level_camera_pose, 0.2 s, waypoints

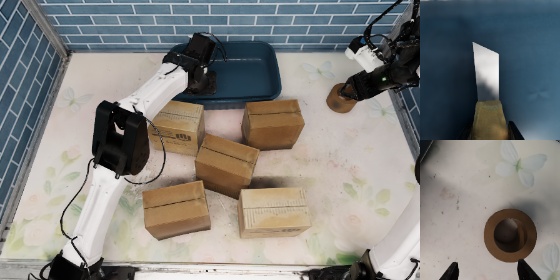R 387 595 487, -24 88 42, 88 1 47, 55. L -33 694 575, 16 87 47, 99 -13 -9, 32. Camera 715, -2 88 48, 100 2 0
R597649372476588542588501547055 L492673394516587547599487491032

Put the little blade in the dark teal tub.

R596649372476587542588501547055 L491673394516586548599487491000
